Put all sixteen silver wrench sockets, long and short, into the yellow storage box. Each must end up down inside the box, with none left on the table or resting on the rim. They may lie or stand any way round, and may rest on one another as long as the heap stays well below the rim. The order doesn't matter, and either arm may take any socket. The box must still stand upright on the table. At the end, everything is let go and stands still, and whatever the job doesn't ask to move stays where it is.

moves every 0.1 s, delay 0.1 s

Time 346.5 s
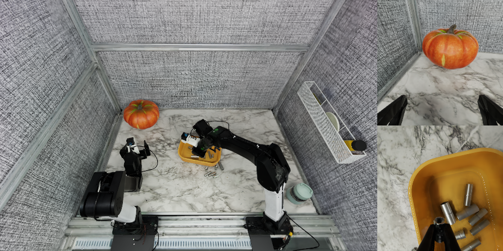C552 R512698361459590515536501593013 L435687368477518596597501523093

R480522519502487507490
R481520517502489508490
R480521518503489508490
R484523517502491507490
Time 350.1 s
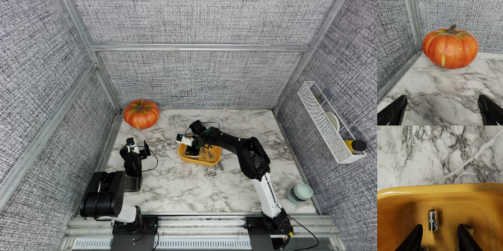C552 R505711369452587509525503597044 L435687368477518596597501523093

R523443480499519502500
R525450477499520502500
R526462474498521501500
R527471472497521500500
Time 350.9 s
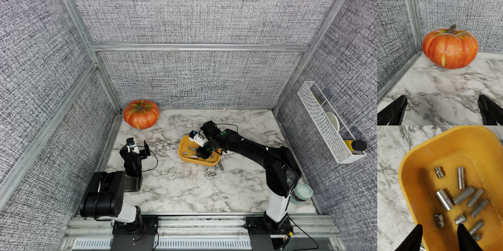C552 R522695356460589520559508580044 L435687368477518596597501523093

R527481467499524502500
R528485468499524502500
R529492468499524502500
R528497468499523501500
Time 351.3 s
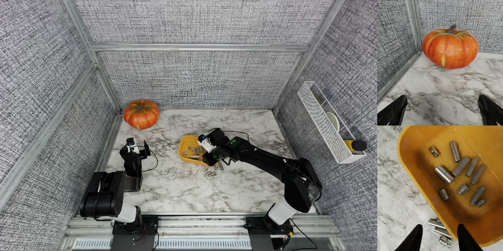C552 R531692346465590525574510566044 L435687368477518596597501523093

R526503471499522501500
R523507474499521502500
R519513480500520502500
R512514487502518503500
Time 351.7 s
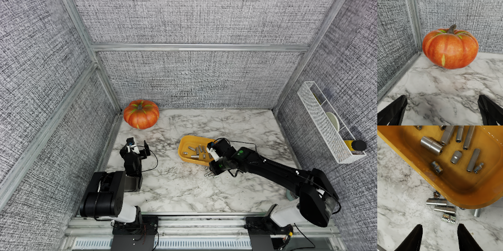C552 R540697335473593527586511550044 L435687368477518596597501523093

R506512493503515504500
R501504499504511504500
R498500502505509505500
R496499504506507505500
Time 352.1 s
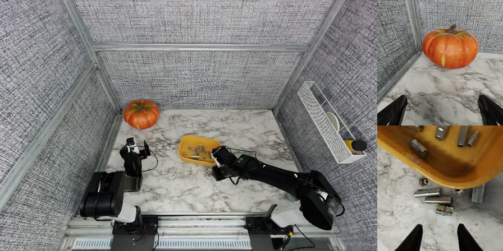C552 R543703332478593528592511537044 L435687368477518596597501523093

R497503501505506504500
R498503501504505503500
R497503501504504502500
R497503502504504502500
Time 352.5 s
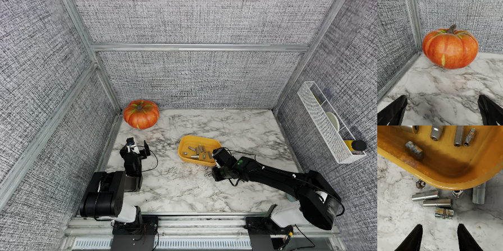C552 R543706332477593530593512534044 L435687368477518596597501523093

R498505500503504501500
R499505500503504501500
R498502500503503502500
R498499500503502502500
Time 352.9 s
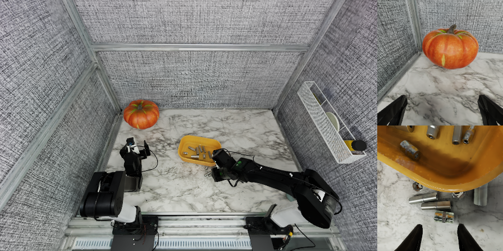C552 R543708332478593530594512532044 L435687368477518596597501523093

R498497500503502502500
R498497500503501501500
R498497500503501501500
R498497500503501501500
